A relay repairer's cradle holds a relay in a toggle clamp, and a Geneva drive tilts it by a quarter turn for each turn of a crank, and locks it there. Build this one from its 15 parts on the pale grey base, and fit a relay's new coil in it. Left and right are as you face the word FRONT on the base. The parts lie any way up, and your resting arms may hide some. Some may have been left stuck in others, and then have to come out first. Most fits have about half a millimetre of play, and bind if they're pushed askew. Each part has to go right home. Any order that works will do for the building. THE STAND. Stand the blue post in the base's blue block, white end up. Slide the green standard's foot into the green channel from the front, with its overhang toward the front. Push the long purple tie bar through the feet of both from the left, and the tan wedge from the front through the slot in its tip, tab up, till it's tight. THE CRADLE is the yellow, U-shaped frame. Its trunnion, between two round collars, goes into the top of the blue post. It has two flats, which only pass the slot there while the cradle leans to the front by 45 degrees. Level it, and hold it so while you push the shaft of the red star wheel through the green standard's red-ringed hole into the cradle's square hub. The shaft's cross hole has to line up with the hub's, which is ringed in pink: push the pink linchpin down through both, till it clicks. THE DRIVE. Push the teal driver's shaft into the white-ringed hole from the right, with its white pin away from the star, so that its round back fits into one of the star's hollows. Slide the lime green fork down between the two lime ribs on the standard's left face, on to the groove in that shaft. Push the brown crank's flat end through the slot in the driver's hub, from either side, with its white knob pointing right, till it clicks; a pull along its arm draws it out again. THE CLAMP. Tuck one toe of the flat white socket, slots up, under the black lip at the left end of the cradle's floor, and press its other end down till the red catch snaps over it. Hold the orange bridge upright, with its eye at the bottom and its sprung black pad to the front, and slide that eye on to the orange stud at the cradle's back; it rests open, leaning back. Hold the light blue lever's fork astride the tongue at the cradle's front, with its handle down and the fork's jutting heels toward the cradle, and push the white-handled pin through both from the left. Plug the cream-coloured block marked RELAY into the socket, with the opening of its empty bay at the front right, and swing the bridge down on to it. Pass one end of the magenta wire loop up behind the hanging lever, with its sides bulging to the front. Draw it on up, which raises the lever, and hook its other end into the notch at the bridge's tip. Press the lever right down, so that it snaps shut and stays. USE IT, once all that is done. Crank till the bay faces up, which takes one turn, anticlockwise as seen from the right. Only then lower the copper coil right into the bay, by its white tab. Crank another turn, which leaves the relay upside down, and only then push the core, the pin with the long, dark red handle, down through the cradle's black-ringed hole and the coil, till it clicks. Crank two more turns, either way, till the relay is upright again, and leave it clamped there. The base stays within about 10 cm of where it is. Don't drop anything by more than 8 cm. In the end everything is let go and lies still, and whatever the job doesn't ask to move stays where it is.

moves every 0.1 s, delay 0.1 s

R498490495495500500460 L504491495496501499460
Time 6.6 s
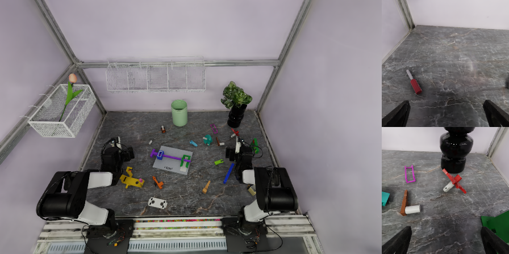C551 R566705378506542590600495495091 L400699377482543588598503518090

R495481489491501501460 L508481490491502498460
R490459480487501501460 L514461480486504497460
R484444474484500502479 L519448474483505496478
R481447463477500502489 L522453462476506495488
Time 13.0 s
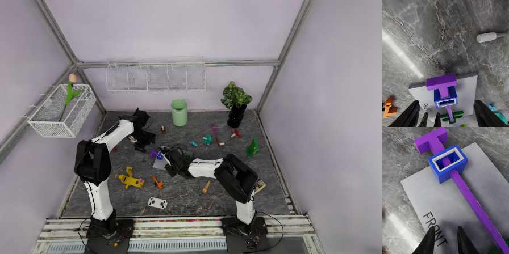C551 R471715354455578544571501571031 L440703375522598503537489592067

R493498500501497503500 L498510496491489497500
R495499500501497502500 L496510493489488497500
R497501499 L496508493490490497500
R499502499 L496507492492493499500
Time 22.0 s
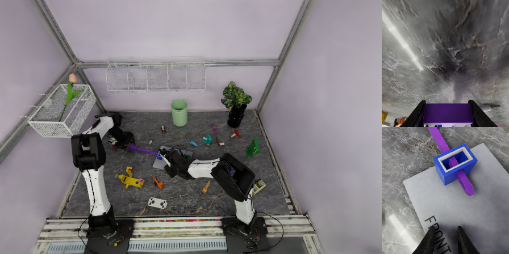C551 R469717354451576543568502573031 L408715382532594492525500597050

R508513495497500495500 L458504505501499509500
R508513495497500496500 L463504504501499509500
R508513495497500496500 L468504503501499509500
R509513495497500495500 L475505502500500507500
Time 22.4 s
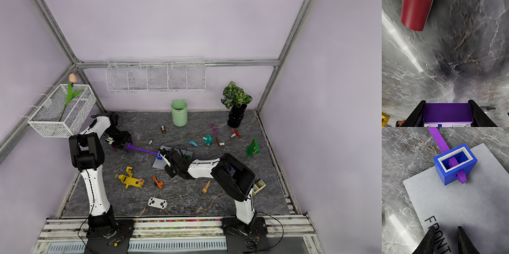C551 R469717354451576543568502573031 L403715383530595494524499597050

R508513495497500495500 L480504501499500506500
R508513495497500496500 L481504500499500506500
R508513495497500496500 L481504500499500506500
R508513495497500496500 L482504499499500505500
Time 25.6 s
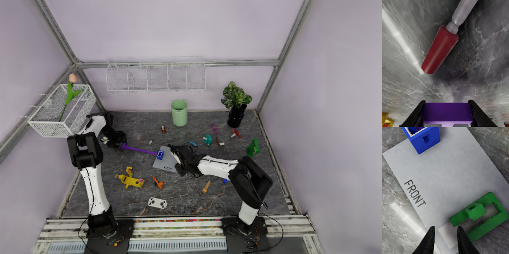C551 R488711351463586536574503567031 L395716384528595491523502597050

R538468511497508503500 L480498504503501505490
R537467513498508503500 L480498505503501506490
R536464515499508504500 L480498505503501506490
R534460517500508504500 L479498505503501506490
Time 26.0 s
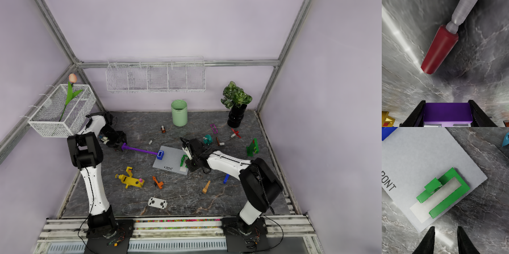C551 R503709353471590531582507557031 L395716384530595491523502597050

R519462516503505506500 L480499505503501506490
R519462516504504505500 L483500504502501506490
R524464515503505504500 L485501504502500506490
R532462518502507504500 L485501504501500506490
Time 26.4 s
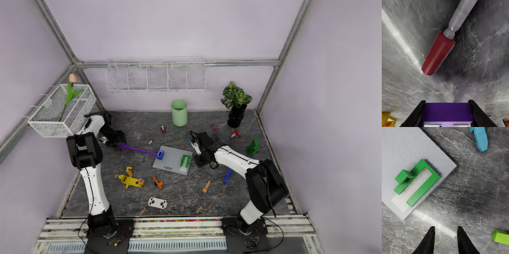C551 R513706355475593527586509550031 L394716384530595492524501597050

R523464518505505504500 L487500503501499506490
R523464516505505504500 L489500503501499504490
R526465515504505503500 L491499502501498503490
R532463518503506502500 L494499502
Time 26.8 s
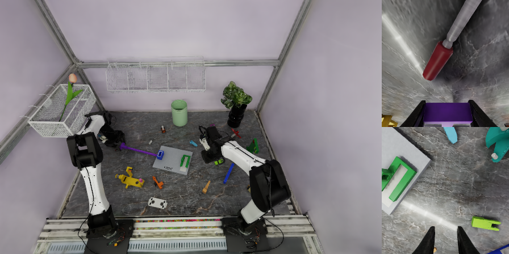C551 R523703358478595524590510542031 L392716385526596491525502597050

R525466518505505502500 L495498502
R525470515503504501500 L496498503
R529475513501505501500 L496498502
R535474516500507500500 L497498502
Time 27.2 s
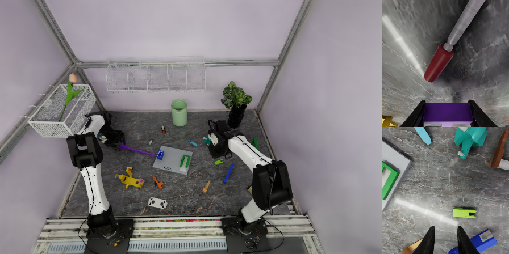C551 R533698361481596522593511534031 L391716385525596491525502597050

R528477515502506500500 L497498502
R526478513501505500500 L497498501
R530477513501505499500 L498498501
R537475517500507498500 L498498500
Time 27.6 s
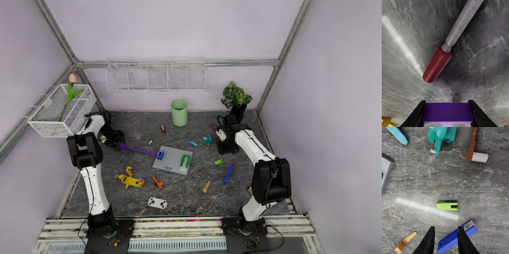C551 R543695363484597518596511526031 L391716385525597492525502597050

R531477515502505499500 L498498500
R530478512501505498500 L498498500
R533478510500505497500 L498498500
R541476514500507495500 L498498499
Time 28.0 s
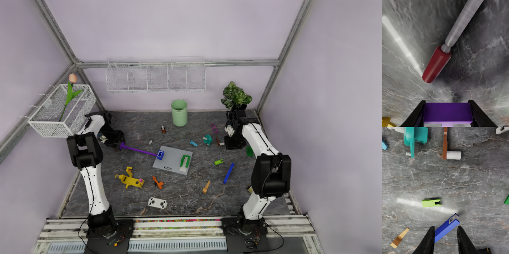C551 R554692367487598513598511518031 L391716385525597492524502597050

R536478512501506496500 L498498499
R536479510500506495500 L498498499
R537479509499506495500 L498499499
R543477511498508495500 L498499500
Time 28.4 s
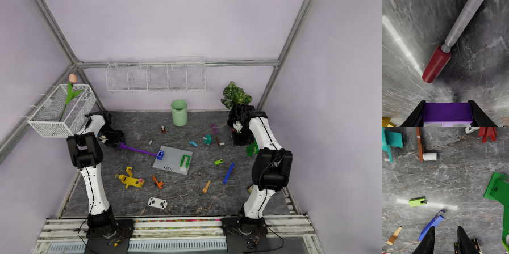C551 R564689370490599509599509509031 L391716385525597492524502597050

R534480508500506496500 L498499499
R535481506500506496500 L498499499
R533483505499505496500 L498499500
R535482509499506495500 L498499500
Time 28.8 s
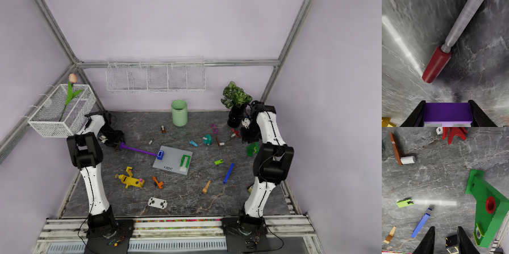C551 R575687373493600504600507501031 L391716385525597492524502597050

R533484508500506495500 L498499500
R523485503500504496500 L498499500
R518488502501503497500 L498499500
R516489503502502497500 L498499500
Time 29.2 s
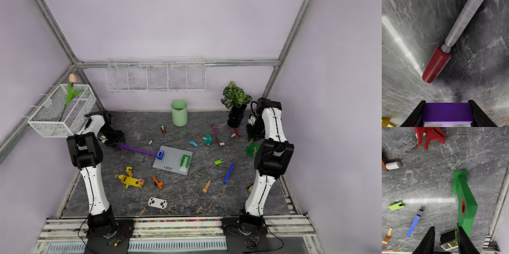C551 R583686375495600500600505495031 L391716385525597492524502597050

R517491505503502497500
R516492506503502497500
R515491506504502496500
R514490507504502496500
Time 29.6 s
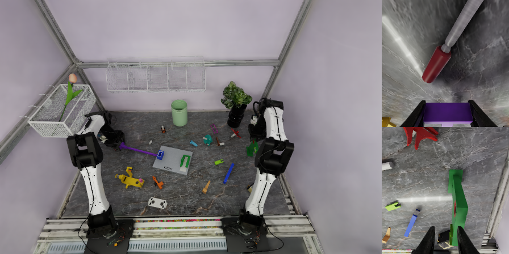C551 R587687375495600498600505493031 L391716385525597492524502597050

R514490507504502496500
R515490508504503497500
R513489505504502497500
R510488504505502497500
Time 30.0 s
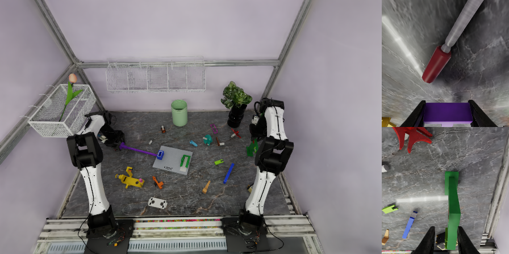C551 R589688377496600497600504491031 L391716385525597492524502597050

R507487503505501497500
R506486504505501497500
R506486504505501497500
R506486504506501497500
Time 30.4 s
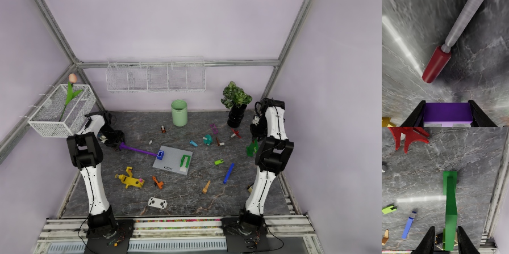C551 R590688376496600496599504491031 L391716385525597492524502597050

R506488504505501497500
R505489503505501497500
R503490503505500498500
R502490503504500498500
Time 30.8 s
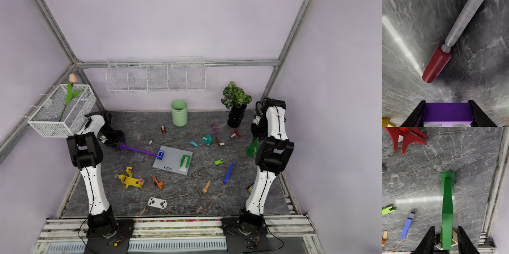C551 R591688377497600497599503490031 L391716385525597492524502597050

R501491502504500499500
R500495501
hold
hold
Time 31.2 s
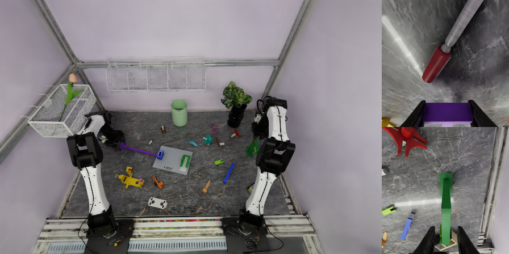C551 R591685377499600501599502490031 L391716385525597492524502597050

R499503499
R499504499
R499504499
R499503499
R500502499
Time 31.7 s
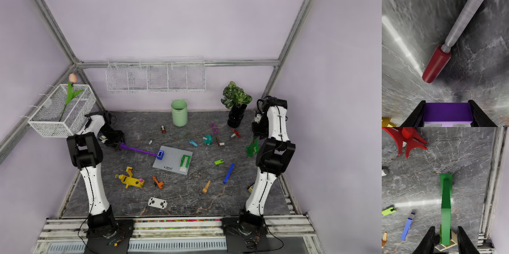C551 R591685377499600501599502490031 L391716385525597492524502597050

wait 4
R500510503501500500500
R500519505502500500500
R500524505
R500521508504500500500
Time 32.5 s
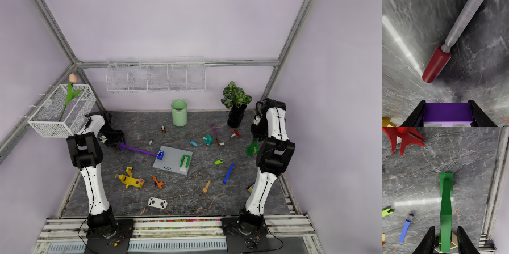C551 R591690376498600498599502490031 L391716385525597492524502597050

R501517510506500499500
R500516510506500500500
R500516509506500500500
R500514509505500500500
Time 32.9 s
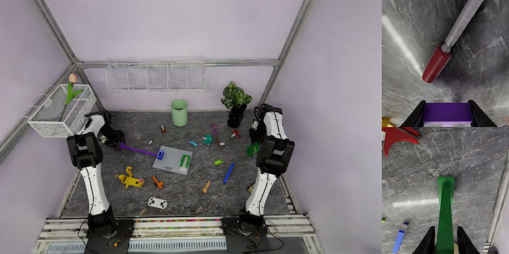C551 R591698376498600498599502490031 L391716385525597492524502597050

R499511508505500500500
R499507508505500500500
R499506506504500500500
R499504506504500501500
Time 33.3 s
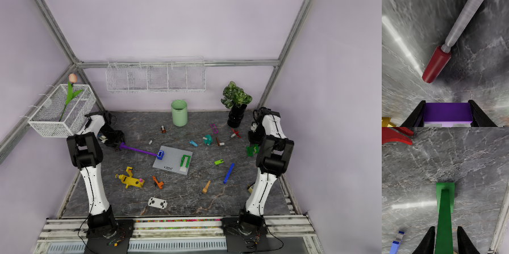C551 R591704377498600500599501490031 L391716385525597492524502597050

R498503505503500501500
R498503504
R498504503
R498503503
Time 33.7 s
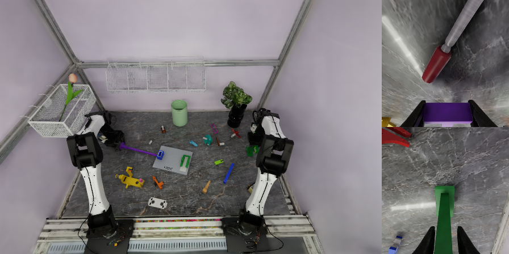C551 R592706377499600501599501490031 L391716385525597492524502597050

R498501503
R498499503
R498499502
R497498502
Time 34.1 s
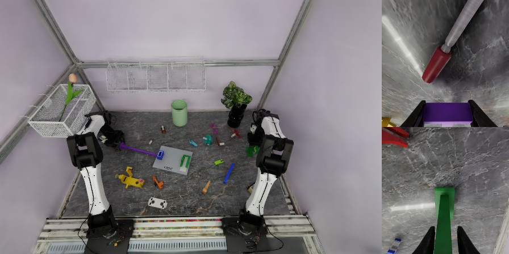C551 R592707377499600501599501490031 L391716385525597492524502597050

R498498502
R498497502
R498498501
R499498501
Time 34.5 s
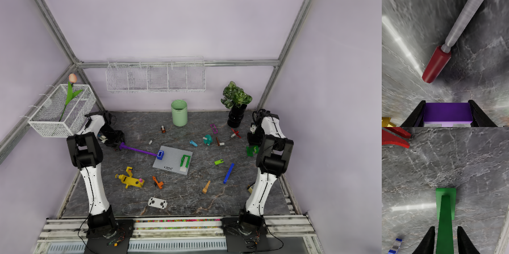C551 R591707378498600502599502490031 L391716385525597492524502597050

R500498501
R500498501
hold
hold
R500499500500500499469
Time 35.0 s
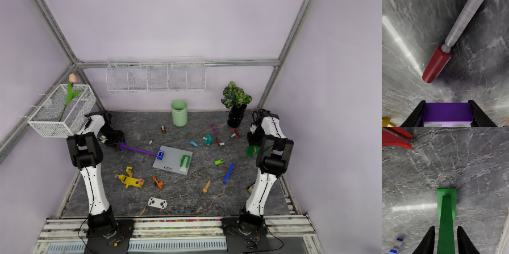C551 R591707378497600502599503490031 L391716385525597492524502597050

R500499500500500499470
R500501500500500499488
R499506499498500500488
R499505499498500500488
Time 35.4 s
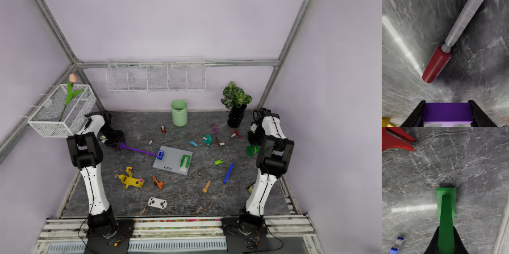C551 R591705378498600504599502490014 L391716385525597492524502597050

R500505499
R500505499
R500495497
R499486494496500501490
R500479496
R501474499499500501490
R500483498
R499492495
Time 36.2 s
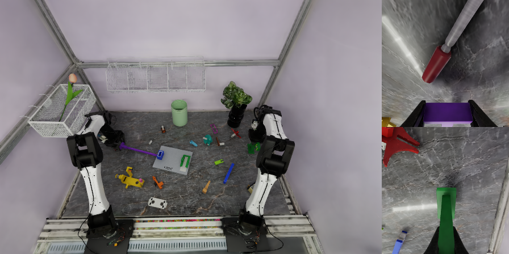C551 R591700379498600504599502490014 L391716385525597492524502597050

R499497495
R499497497
R500497498
R500497499
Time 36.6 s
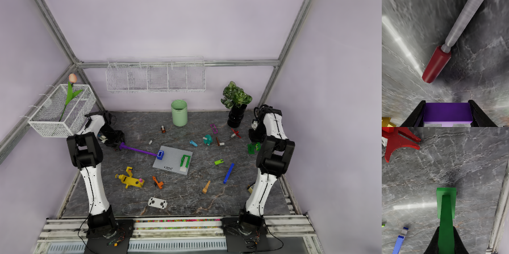C551 R591699378497600502599503490014 L391716385525597492524502597050

R501497500
R501498501
hold
hold
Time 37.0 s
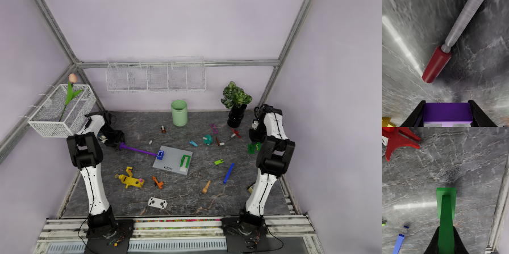C551 R591698377497600502599503490014 L391716385525597492524502597050

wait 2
R489492494499501500490
R479484489498502500490
R467483484498503499490
R457482481500503498490
R453482479501503498490
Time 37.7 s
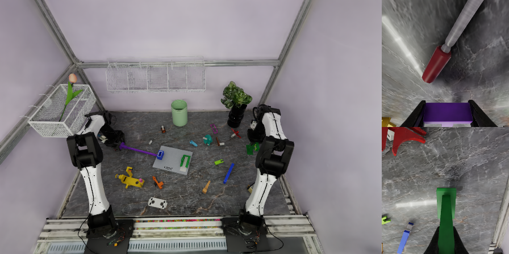C551 R586697375496600499599504489014 L391716385525597492524502597050

R455485480502504497490
R459490484504505497490
R459493485504506497490
R459494486505506497490
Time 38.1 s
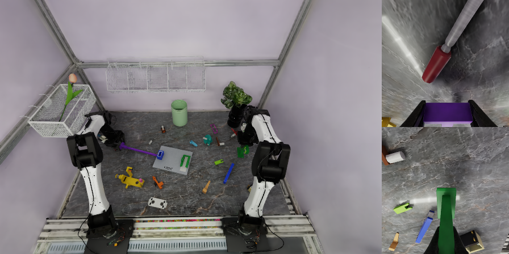C551 R570694369496600498599504489014 L391716385525597492524502597050

R460494487505506497490
R460495486505506498490
R474495491504506498490
R474496490504506498490
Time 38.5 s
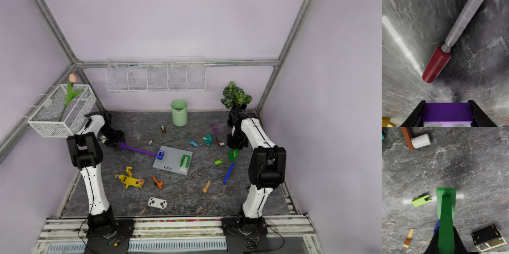C551 R556694364497600499599503487014 L391716385525597492524502597050

R470497489504506498490
R462498485504505498490
R469496488504504498490
R472496489504505498490
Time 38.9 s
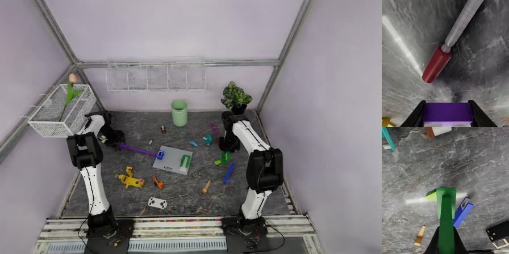C551 R546694360497600499599503486014 L391716385525597492524502597050

R471497488505506498490
R465499485504506498490
R471498487504505499490
R472498489504506499490
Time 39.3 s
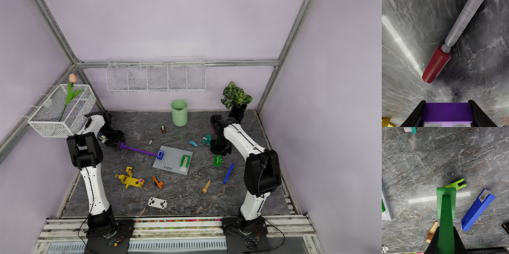C551 R535694355498600499599502484014 L391716385525597492524502597050

R471498488504506499490
R465498485504506499490
R471498487504504499490
R472500488504505499490
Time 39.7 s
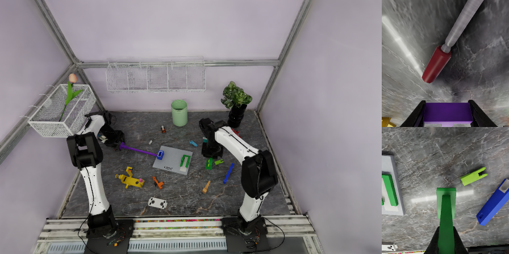C551 R524695351498600500598502483014 L391716385525597492524502597050

R471502489504506499490
R464503487504506499490
R470504490503505499490
R470505492503506499490
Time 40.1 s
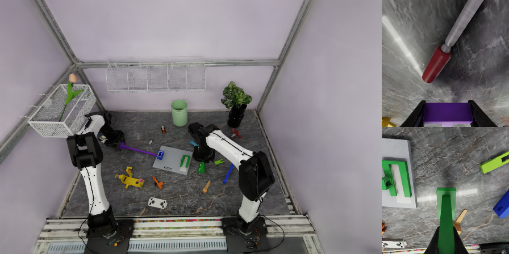C551 R513695346497600500598503481014 L391716385525597492524502597050

R467504495503506499490
R460503494504506500490
R465502494504504500490
R469504494504504500490
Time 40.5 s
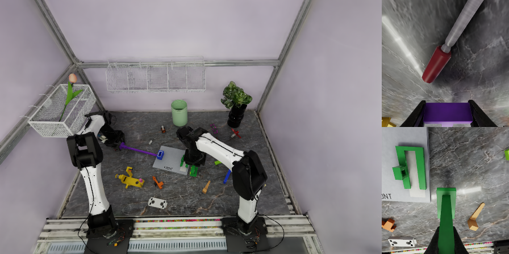C551 R502696342497600501598503479014 L391716385525597492524502597050

R473506496503505500490
R472507497503505499490
R473506496503503499490
R478505497503503499490
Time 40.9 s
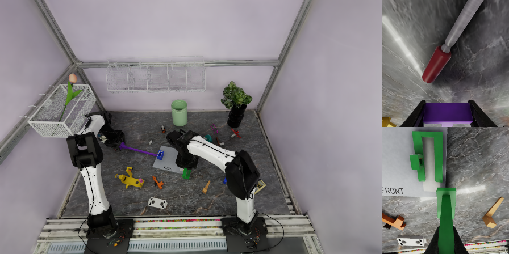C551 R494698340497600500597503477014 L391716385525597492524502597050

R485503499504503500490
R489505502504503499490
R491507503503502499490
R491509504503502499490
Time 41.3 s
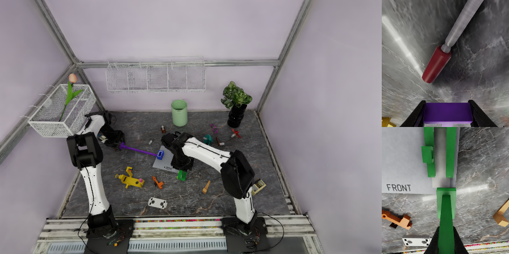C551 R489699339497600501597503476014 L391716385525597492524502597050

R491509504503501499490
R490508503503501499490
R490507503503500499490
R491506503503500499490
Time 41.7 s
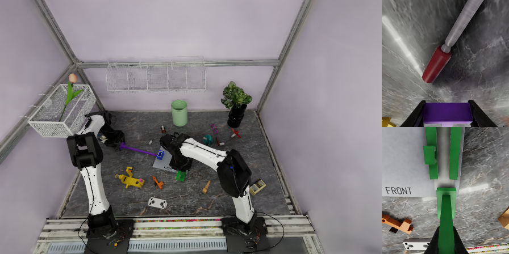C551 R487702339498600500597502475014 L391716385525597492524502597050

R494504503503501499490
R496502503503501500490
R496501503503501500490
R496501502503500500490
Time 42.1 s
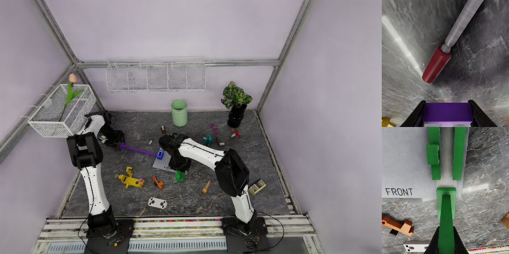C551 R486703339498600500597502475014 L391716385525597492524502597050

R497501502503500499490
R497501502503500499490
R498501502
R500500502
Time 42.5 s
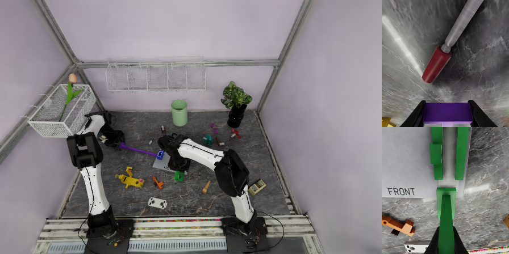C551 R486703339498600501597502475014 L391716385525597492524502597050

R501500502
hold
hold
hold
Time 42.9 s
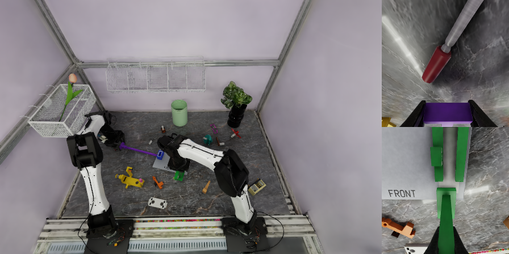C551 R486703340499600503597502475014 L391716385525597492524502597050

hold
R503500501
R506500503499500499490
R507500503
R508500504499499498490
R508500505
R507501506
R506502506500499499490
R506502505
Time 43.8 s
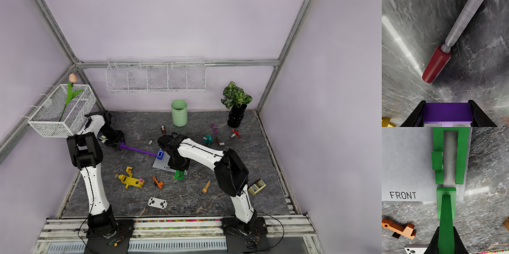C551 R486703341499600503597502475014 L391716385525597492524502597050

R505502504
R504502503
R504502503
R504502503
R504502503
R504502503
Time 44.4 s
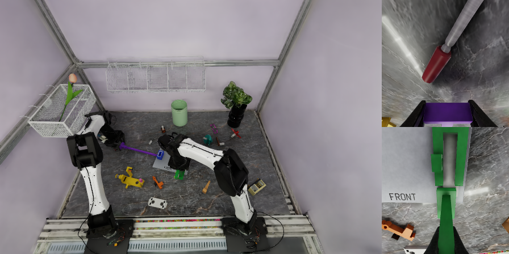C551 R486703341499600504597502475014 L391716385525597492524502597050

R504502502
R502501501
R502501500
hold
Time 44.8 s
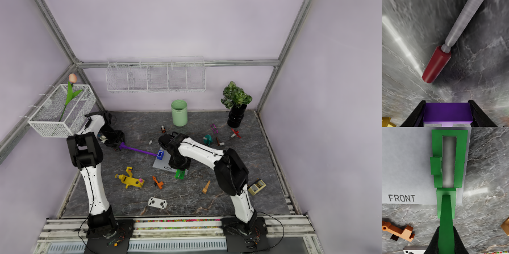C551 R487703342499600503597502476014 L391716385525597492524502597050

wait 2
R502501500498501500490
R503501500498500499490
R504501501497500499490
R504502501497500499490
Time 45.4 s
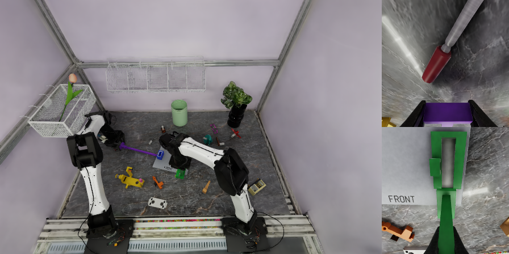C551 R487703343499600503597502476014 L391716385525597492524502597050

R503502501497500500490
R503502500496501500490
R502502499497500499490
R501502498
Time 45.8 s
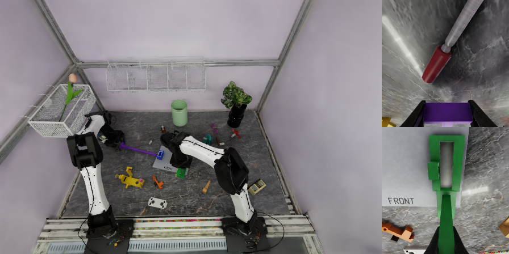C551 R488703344498600501597502475014 L391716385525597492524502597050

R501502497
R502502497
R502502497
R502502497
R501502497
R502502497
